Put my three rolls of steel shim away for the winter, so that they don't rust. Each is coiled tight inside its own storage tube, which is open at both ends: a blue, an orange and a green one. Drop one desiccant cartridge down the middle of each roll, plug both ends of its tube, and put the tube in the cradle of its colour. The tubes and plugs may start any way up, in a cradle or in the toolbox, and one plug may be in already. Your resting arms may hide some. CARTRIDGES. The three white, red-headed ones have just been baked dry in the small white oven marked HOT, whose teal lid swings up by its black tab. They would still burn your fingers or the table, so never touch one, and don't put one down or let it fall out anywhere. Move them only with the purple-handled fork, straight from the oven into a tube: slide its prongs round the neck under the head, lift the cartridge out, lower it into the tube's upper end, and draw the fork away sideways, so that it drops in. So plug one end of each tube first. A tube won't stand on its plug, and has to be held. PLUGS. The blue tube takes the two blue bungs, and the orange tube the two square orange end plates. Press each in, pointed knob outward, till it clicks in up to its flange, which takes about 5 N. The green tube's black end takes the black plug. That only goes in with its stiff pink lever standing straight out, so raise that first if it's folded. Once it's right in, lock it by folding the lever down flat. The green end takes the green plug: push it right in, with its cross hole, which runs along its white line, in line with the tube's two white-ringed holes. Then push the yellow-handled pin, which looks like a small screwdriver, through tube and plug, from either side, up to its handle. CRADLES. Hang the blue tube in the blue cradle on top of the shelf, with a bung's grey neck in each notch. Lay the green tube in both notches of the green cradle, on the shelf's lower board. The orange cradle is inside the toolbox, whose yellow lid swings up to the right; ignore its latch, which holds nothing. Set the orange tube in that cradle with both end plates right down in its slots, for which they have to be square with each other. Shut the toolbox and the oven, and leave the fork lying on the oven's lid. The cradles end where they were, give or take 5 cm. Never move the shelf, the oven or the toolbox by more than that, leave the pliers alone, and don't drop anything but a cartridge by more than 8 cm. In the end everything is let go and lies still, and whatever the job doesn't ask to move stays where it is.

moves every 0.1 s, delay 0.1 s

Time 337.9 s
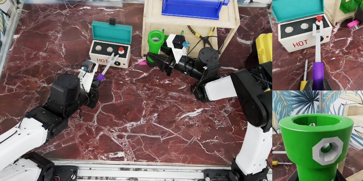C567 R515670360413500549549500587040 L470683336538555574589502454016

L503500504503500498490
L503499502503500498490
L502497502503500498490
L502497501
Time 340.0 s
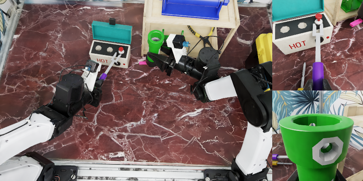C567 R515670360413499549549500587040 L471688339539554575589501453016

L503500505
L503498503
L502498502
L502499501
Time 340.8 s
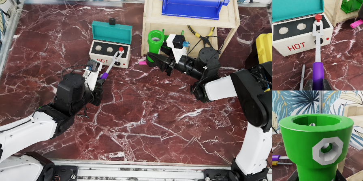C567 R515670360413499549549500587040 L472688340539553575588501453016

L501499501
L501498501
L501499503
L502499504
L503498507
L505498508
L504498507
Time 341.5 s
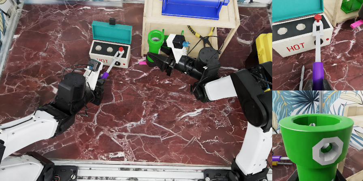C567 R515670360413499549549500587040 L473689341539553575588501453016

L504498507
L503498508
L502499506
L501499504
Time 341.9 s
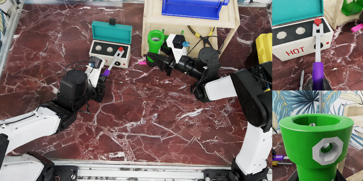C567 R515670360413499549549500587040 L474688344539553575588501453016

hold
hold
L502499504
L503499507501500500490
L503499506
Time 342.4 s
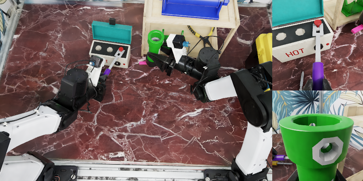C567 R515670360413499549549500587040 L475688344539553575588501453016

L503499507
L503498507
L503498507
L503498507
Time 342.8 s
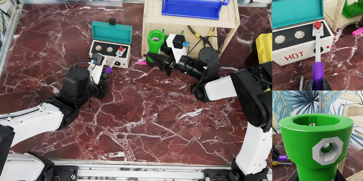C567 R515670360413499549549500587040 L476688346540552575588501453016

L503498507
L502498506
L502498504
L501498502
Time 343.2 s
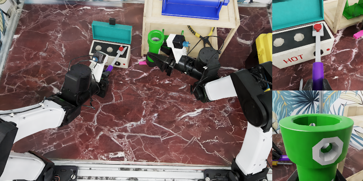C567 R515670360413499549549500587040 L476688348539552575588501453016

L501498502
L500498502
L500498502
L500498502
L500499501
L500499501
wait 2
L500497500
L500494500
L500491500
L500490499
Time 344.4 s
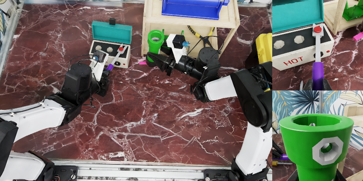C567 R515670360413499549549500587040 L477687349540552576588501453016

L499484497
L499477497
L499472496
L499473496
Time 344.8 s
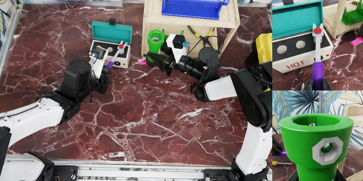C567 R515670360413499549549500587040 L477682349540551576588501453016

L499477494497501501490
L499480493496501502490
L499481492496501502490
L498480492496501501490
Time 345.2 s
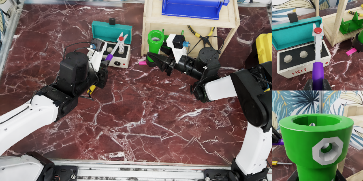C567 R515670360413499549549500587040 L477673350540550577588502453016

L497470488497501501490
L497460486497501501490
L498452483
L500450482497500501490
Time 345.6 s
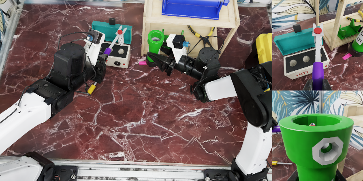C567 R515670360413499549549500587040 L477661349540549577588502453016

L502456480495500502490
L503462480493499503490
L506465480493499503490
L510465481493498502490
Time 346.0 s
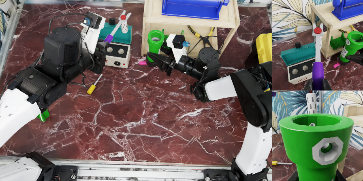C567 R515670360413499549549500587040 L481641346543547577587502450016

L518471482493497502490
L524478484492497503490
L528493485492496504490
L525502488493495504490
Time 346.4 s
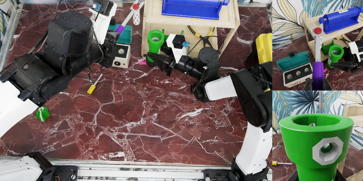C567 R515670360413499549549500587040 L490626341546547575585501448016

L519507490494494503490
L507507494496494503490
L505506495497494502490
L505505495498495501490
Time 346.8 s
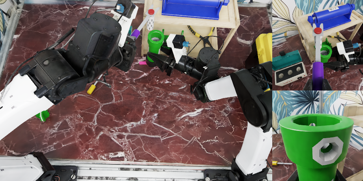C567 R515670360413499549549500587040 L499627338544551574585501448016

L508505495499496501490
L507506496499496501490
L505504497499496500490
L504502497499496500490
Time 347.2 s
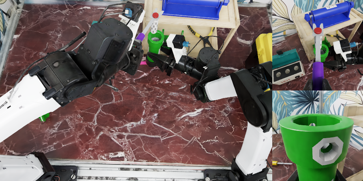C567 R515670360413499549549500587040 L502628337543552574586502449016

L504500497500497499490
L505500497
L504501497
L503501499
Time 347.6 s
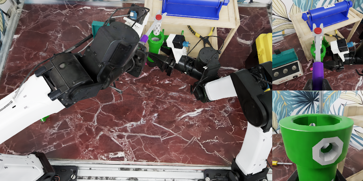C567 R515670360413499549549500587040 L505629336542553574586502449016

L500500500500497499490
L499498500500497499490
L498497500
L498497500
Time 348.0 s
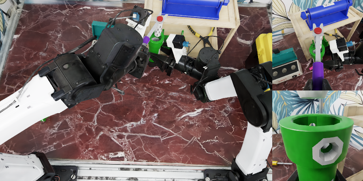C567 R515670360413499549549500587040 L505630336542553574586502450016

L498498499
L499499499
hold
hold
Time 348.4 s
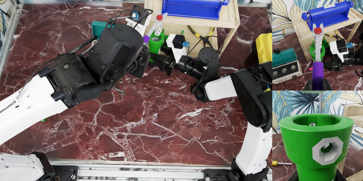C567 R515670360413499549549500587040 L505629336541552575587501451016

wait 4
L500504500
L500506501
L501509502500499500490
L501512502
L501515502
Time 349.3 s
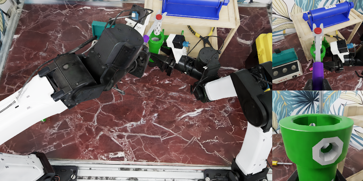C567 R515670360413499549549500587040 L505629336540552575588501452016

L501518502
L501517502
L501515501
L501514501
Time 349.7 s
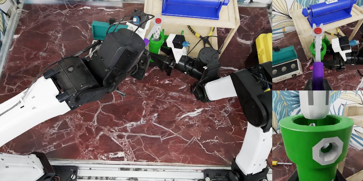C567 R515670360413499549549500587040 L505633336539553575588502452016

L500513501
L500514501
L500515501
L499515500
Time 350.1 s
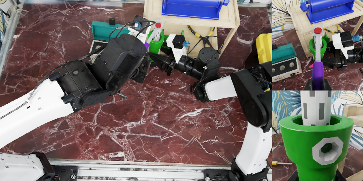C567 R515670360413499549549500587040 L506638336539554575588502452016

L499514501
L499512500502499498490
L499509500502499497490
L498507500502499497490
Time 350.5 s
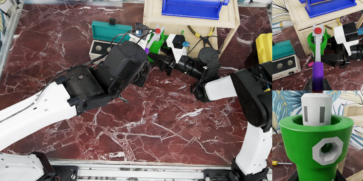C567 R515670360413499549549500587040 L506644336538555574588503453016

L499504500502500497490
L499503500502500498490
L498504500502500498490
L498507499
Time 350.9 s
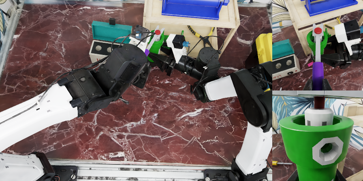C567 R515670360413499549549500587040 L506646336539554575588502453016

L497508499
L497504499
L498501499
L498499499
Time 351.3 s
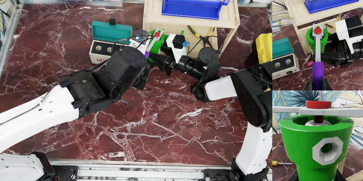C567 R515670360413499549549500587040 L506648336539554575588502453016

L497500499
L497500499
L497500499
L498500499
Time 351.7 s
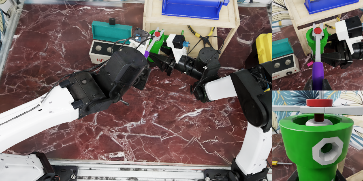C567 R515670360413499549549500587040 L506648336539554575588502453016

L498498500
L499498500
hold
hold
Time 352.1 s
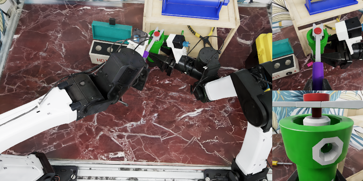C567 R515670360413499549549500587040 L506648336540552575588501453016

L499502500
hold
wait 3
L496500494
L493501487
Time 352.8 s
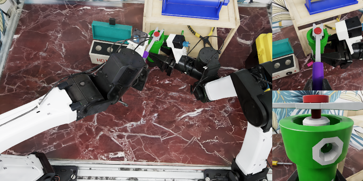C567 R515670360413499549549500587040 L506648336540552575588501453016

L490500481
L490500477
L490502477
L489505477
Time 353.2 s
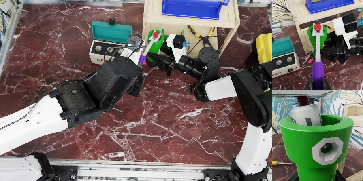C567 R515670360413499549549500587040 L503647331541550576588501452016

L488507477498499501490
L487508477497498501490
L477501484497497503490
L467493491497497504490
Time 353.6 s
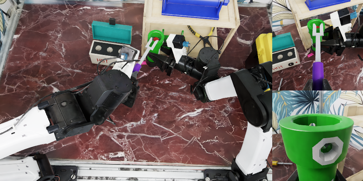C567 R515670360413499549549500587040 L499646324542550576587501451016

L469494495497497504490
L461488503497498507490
L455482510496501509490
L453479512495503511490
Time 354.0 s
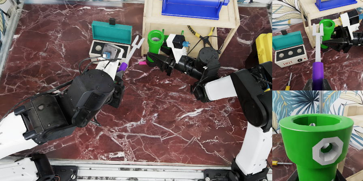C567 R515670360413500549549500587040 L489642324538550578589502455016

L459477506495507511490
L466483500494511512490
L468491501492516514490
L468494503490519514490
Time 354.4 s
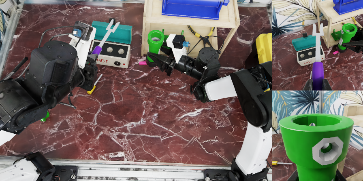C567 R515670360413500549549500587040 L472632330532554578590509457016

L477496502490520512490
L486501508489525510490
L490507515489528508490
L494508515490526505490
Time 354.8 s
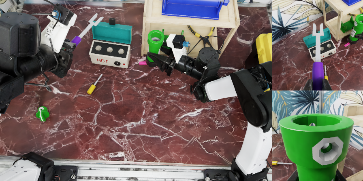C567 R515670360413500549549500587040 L460629337532562572583517447016

L498510517492525500490
L500509519495525497490
L497508526496524495490
L501505518497519495490
